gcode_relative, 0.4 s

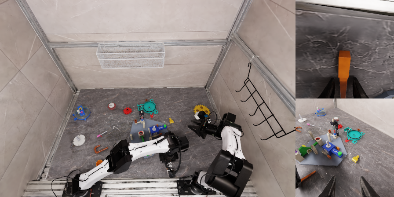R 285 -302 187, 54 73 -42, 80 -59 1, 40. L 144 -159 17, -6 1 -100, -9 100 2, 27. Camera -104 -50 896, 64 0 -77, -2 -100 -1

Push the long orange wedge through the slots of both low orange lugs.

T2 G91 G1 X0.0 Y-0.5 Z0.6 A0.0 B0.0 C0.0 S27.7
